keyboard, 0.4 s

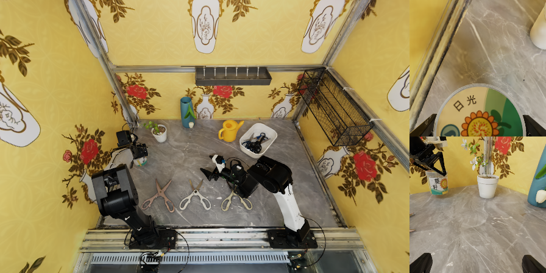R 4 802 470, -84 2 54, 54 1 84, 86. L -384 778 525, -18 82 54, 95 0 33, 80. Camera 888, -1 77 63, 100 1 0

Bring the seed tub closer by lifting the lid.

L> d42 r1 s18 x41
